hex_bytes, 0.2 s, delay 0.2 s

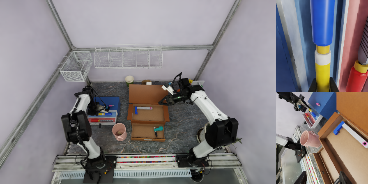R 152 638 427, -86 52 2, 43 69 59, 46. L -330 791 428, 2 100 2, -1 2 -100, 15. Camera 888, -1 77 63, 100 1 0

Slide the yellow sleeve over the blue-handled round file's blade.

8008008008008008007F77FF803805800800800FFF
